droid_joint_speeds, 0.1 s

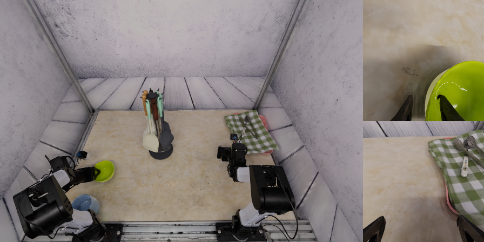R joints -1 90 25 33 1 1, 388 -317 68, 87 -5 -50, -5 -100 1, 89. L joints 36 81 32 -20 30 24, 268 394 31, 57 -23 -79, 1 -96 28, 34. Camera -148 -54 891, 67 0 -74, -1 -100 0

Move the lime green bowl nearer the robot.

[0.00, 0.00, 0.00, 0.00, 0.00, 0.00, 0.00, 0.23, -0.37, 0.21, -0.76, 0.10, 0.28, 0.61]
